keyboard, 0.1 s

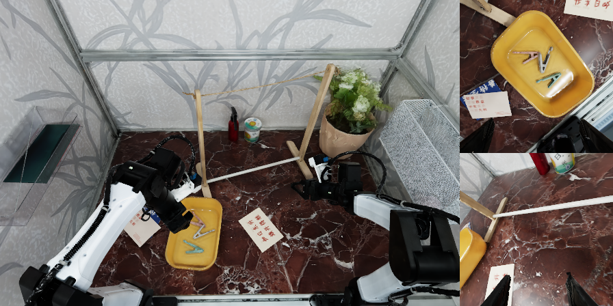R 245 777 494, -66 52 54, 75 49 45, 60. L -157 684 337, 15 98 13, 68 0 -73, 92. Camera 886, 0 77 64, 100 0 0

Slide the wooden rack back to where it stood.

R> d6 w11 i3 e2 l1
